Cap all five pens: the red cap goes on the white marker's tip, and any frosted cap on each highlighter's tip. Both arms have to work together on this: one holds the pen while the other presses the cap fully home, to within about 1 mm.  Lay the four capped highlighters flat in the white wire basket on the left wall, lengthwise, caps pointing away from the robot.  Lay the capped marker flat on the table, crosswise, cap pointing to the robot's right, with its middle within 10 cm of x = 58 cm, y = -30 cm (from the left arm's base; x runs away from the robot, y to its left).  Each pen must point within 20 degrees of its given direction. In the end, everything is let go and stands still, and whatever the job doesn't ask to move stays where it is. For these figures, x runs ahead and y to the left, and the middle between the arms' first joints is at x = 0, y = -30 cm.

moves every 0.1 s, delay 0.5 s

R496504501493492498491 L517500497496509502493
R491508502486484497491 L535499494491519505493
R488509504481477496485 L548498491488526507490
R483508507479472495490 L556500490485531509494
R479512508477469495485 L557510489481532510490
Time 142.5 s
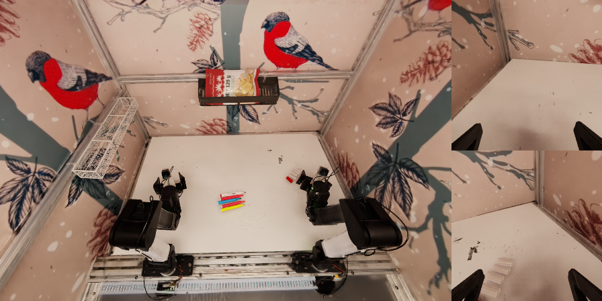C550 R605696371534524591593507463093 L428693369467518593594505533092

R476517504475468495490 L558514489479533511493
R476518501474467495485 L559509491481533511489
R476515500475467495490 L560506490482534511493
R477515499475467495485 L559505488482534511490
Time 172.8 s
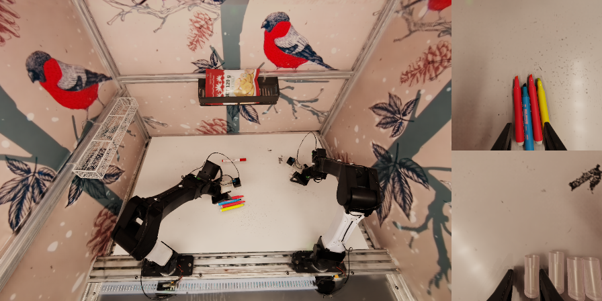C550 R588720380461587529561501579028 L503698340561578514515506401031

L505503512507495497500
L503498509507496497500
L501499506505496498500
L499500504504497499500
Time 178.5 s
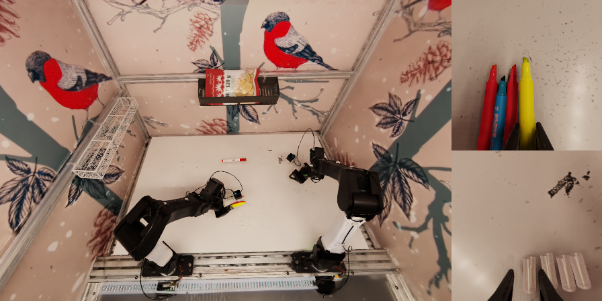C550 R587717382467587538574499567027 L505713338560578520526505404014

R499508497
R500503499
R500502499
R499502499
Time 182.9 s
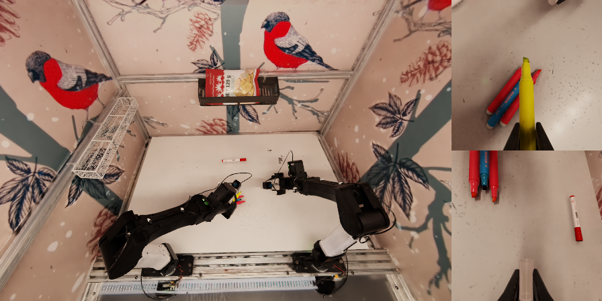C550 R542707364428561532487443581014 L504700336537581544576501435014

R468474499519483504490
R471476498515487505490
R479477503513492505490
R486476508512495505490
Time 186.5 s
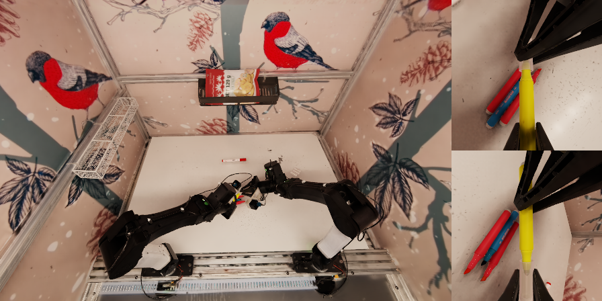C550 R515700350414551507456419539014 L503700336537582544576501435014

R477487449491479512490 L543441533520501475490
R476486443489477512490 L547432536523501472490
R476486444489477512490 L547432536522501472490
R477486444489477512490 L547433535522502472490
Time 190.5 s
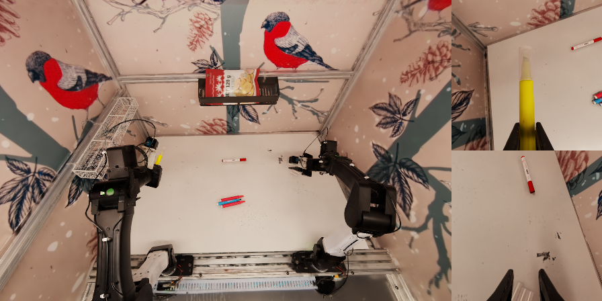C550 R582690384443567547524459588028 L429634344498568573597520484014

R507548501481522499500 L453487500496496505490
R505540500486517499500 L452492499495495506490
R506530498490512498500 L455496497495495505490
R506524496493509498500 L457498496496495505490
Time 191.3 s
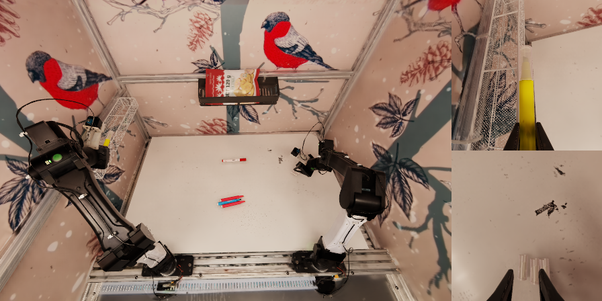C550 R591707388461583541561491578028 L389621348478568570596529502014

R502519493495502499500 L499495493
R501512495496501499500 L499495493
R501504498 L499495493
L499495493
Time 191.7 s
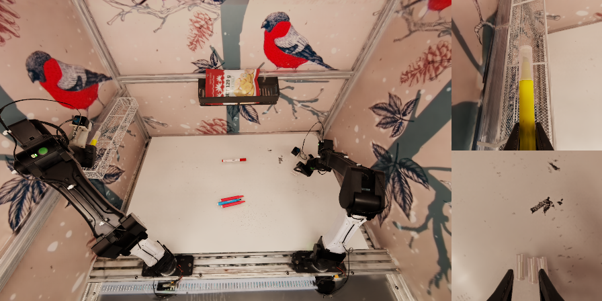C550 R592708389462583541564491576028 L381622349474569567595531504014

L500495494
L501496496
L501497497
R500498501 L501498498
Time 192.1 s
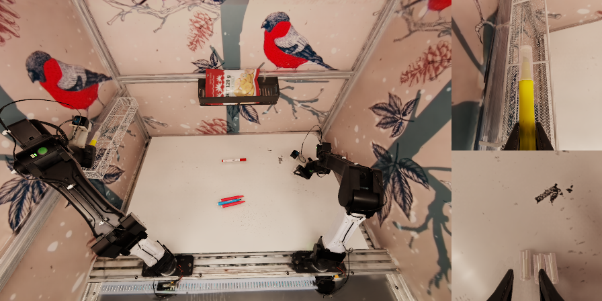C550 R592713387464586537565494576028 L380622348474570567595532504014

R500498501 L501497499
R500498501 L501498499
R500498501 L501498500
R500498501
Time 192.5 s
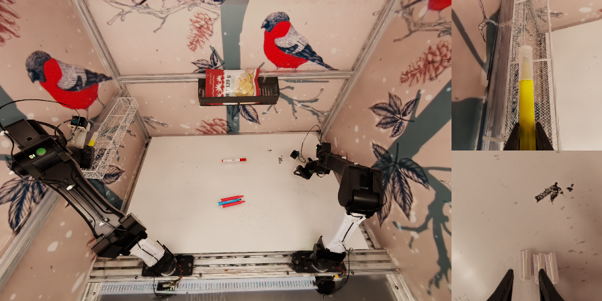C550 R593713386464586537565494576028 L380621347473570566594533504014

hold
hold
hold
hold
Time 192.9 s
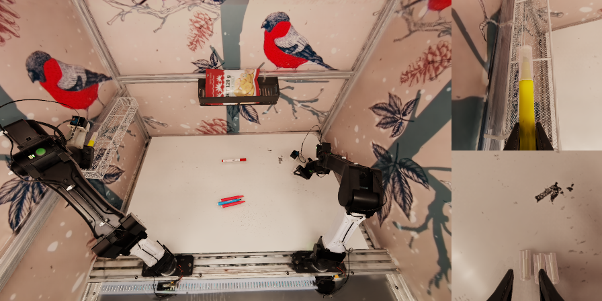C550 R593713387464586537565494576028 L380621347473570566594533504014

hold
L498504502500500496490
L496508505499500491490
L494513507499500488490
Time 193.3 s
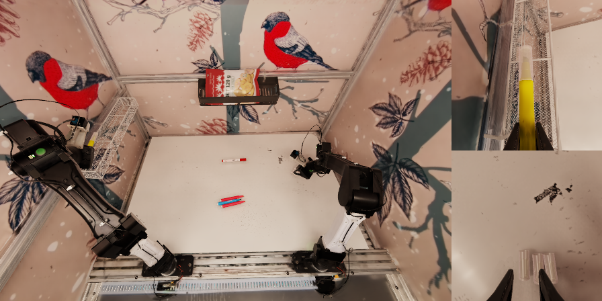C550 R593712387464586537565495576028 L380621347472569566594533504014

L491521511498501484490
L495530510495501483490
L499530507494501485490
L504529504493502487490
L505528503493502489490
L504532504491502488490
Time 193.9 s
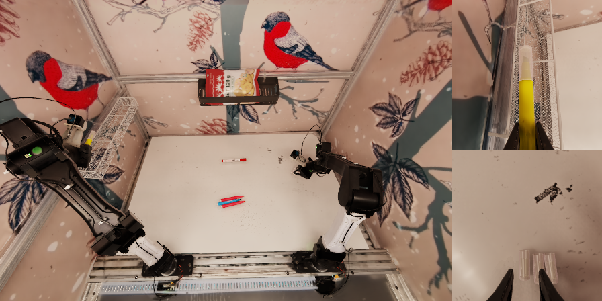C550 R593712387464586537565494576028 L378621347475570566595529505014

L502536505490501488490
L501535513493501486490
L501532521496501485490
L501532528497501482490
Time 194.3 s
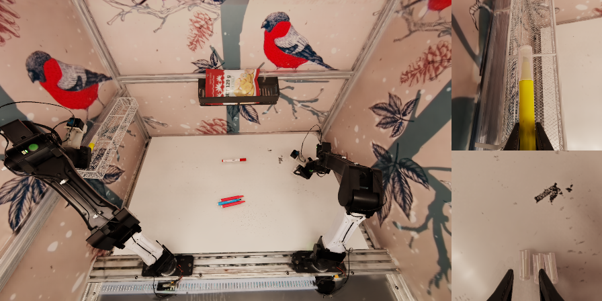C550 R593712387464586537565494576028 L378625347480575563597522504014

L501535534498501479490
L501529528498501482490
L504518518500501488490
L507509512500501492490
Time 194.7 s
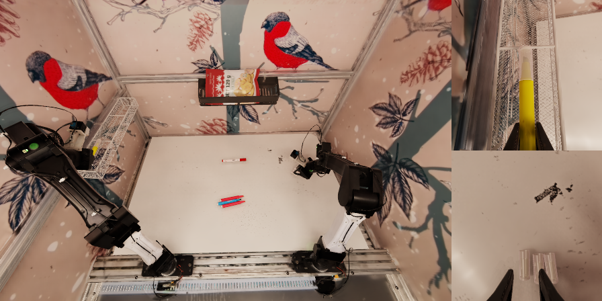C550 R593712387464586537565494576028 L378629348484578560598517504014

L507509510500501493490
L506509509500501494490
L505509508500501494490
L504509507500501494490
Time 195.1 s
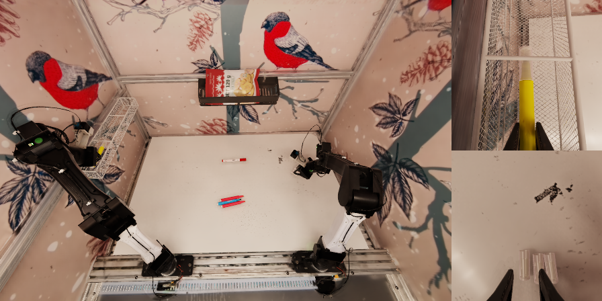C550 R593712387464586537565494576028 L376638355495581558600504504014

L504509507500502495490
L504509507500502495490
L504509507500502495490
L503509507499502495490
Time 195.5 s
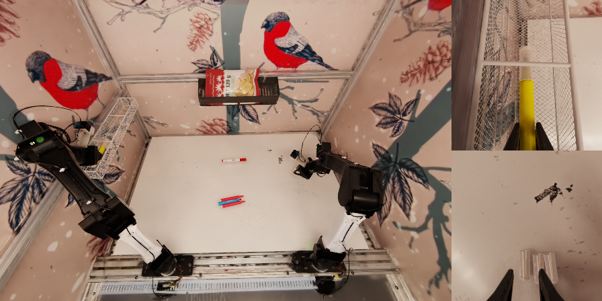C550 R593712387464586537565494576028 L377637356496581558600503504014

L502508506499501496490
L500506504
L500502501
hold
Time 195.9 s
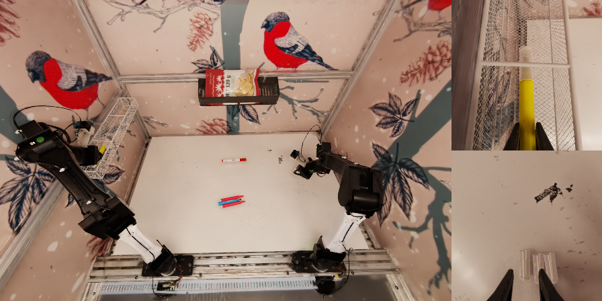C550 R593712387464586537565494576028 L378638356497581558600501504014

hold
hold
hold
hold
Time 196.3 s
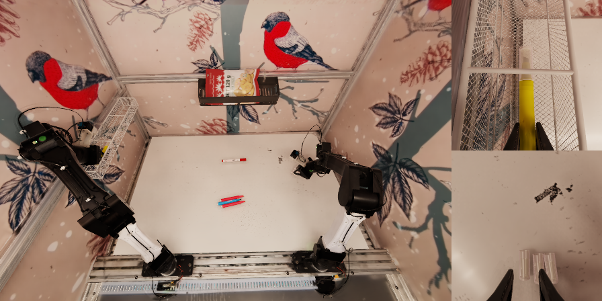C550 R593712387464586537565494576028 L378640358500581558600498503014

hold
hold
hold
hold
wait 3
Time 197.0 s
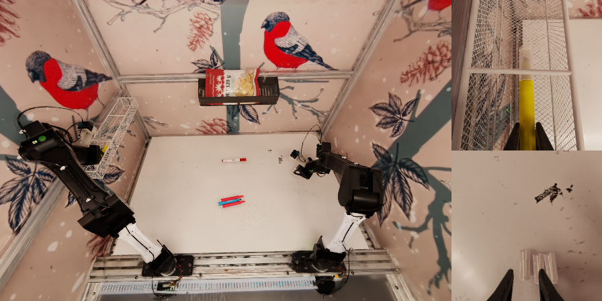C550 R593712387464586537565495576028 L378640358500581558600498503014

R498504500 L500500499500500501514
R497508499498500501500 L500499499500500501508
R496512498497499501500 L501495497501500502505
R494515497496499501500 L503492494502499502500
R495514497497499501500 L505484490503499503500
R495511498497499500500 L507477486505498505500
R497510498 L510467481507498508500
R497510498498500500500 L512460477508497510500
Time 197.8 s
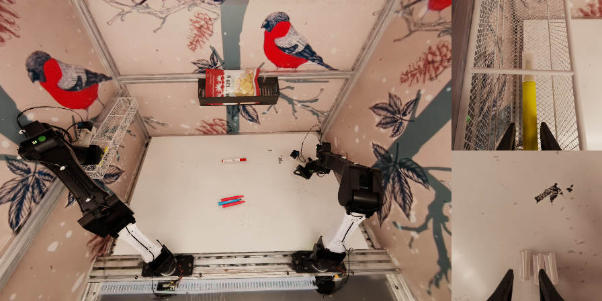C550 R592714386464586536565496576028 L378640358500581558600498503022

R498509498498500500500 L508462478510499514500
R498509498 L503467483511501518500
R498508497498500500500 L504472488512504520500
R498507498 L505472493513507522500
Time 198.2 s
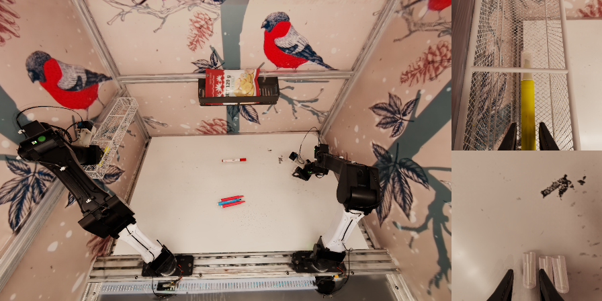C550 R592717386463587533564499576028 L379636357498580560600501503022

R498506498 L527476496512512515505
R498506498 L549481497511515508505
R498505498 L566492498508519502507
R498504498 L576502499507521499500
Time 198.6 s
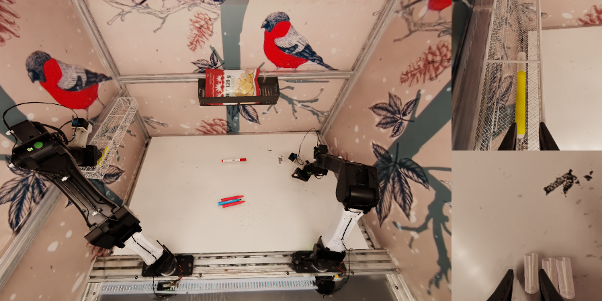C550 R591719385463587532564500576028 L383627350489574566599512504022

R498504497 L574514498504521499500
R498504497 L570523498502520500500
R498504497 L564529499502518502500
R498505497 L559533500502516502500
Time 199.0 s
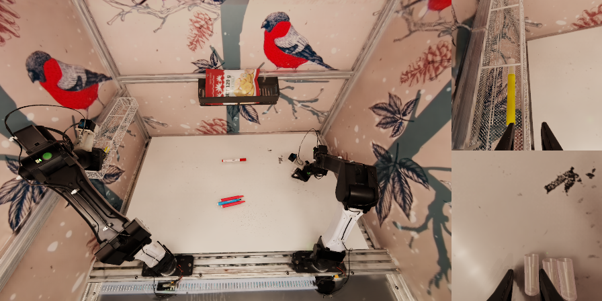C550 R591720385462587531564500576028 L396624348492568573598519493028

R499504496 L553537501502514503500
R500504496 L550539503502513504500
R500503497 L548540505502512504500
R501502498 L547540506502512504500
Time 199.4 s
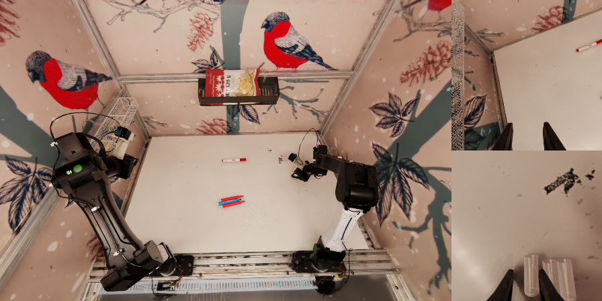C550 R591719386462587532564500577028 L423632346514568572593515468030

R501502498 L547539507503511504500
R501502498 L548539508503511503500
R501502498 L549539508504511502500
R501502498 L549538510505511501500
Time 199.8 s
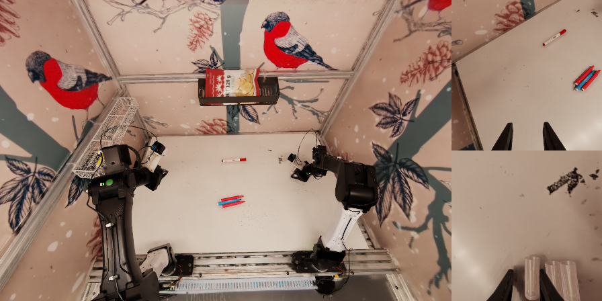C550 R591720385462587531564500577028 L445647344530571563583512446030

R501502498 L551539511505511501500
R501502498 L554539512504512500500
R501502498 L556540512504513499500
R501502498 L557539512505513498500
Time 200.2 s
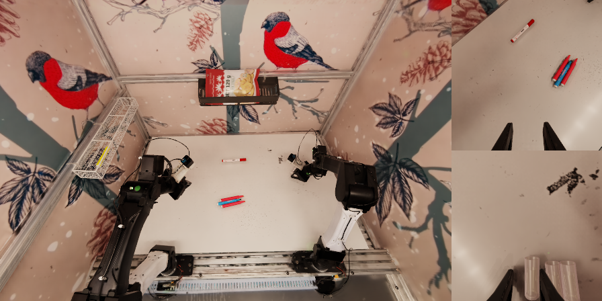C550 R591720385462587531564500577028 L464664341541575551570510429030

R501502498 L556541512505514498500
R501502498 L556542511505514497500
R501502498 L546543512505514496500
R501502498 L537542511505514495500
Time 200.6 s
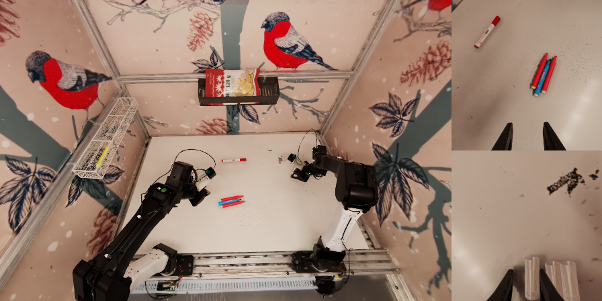C550 R591720385462587531564500577028 L483679340549578539555507417030

R501502498 L526537511505513495500
R501502498 L520533510506513495500
R501502498 L515523507506511495500
R501502498 L510515505506509495500
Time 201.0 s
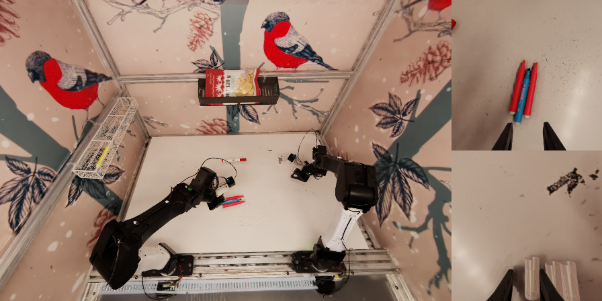C550 R591720385462587531564500577028 L499697340553581526540504408030

R501502498 L507505505506506495500
R501502498 L505500504505504496500
R501502498 L502500502504502497500
R501502498 L500501501503502499500
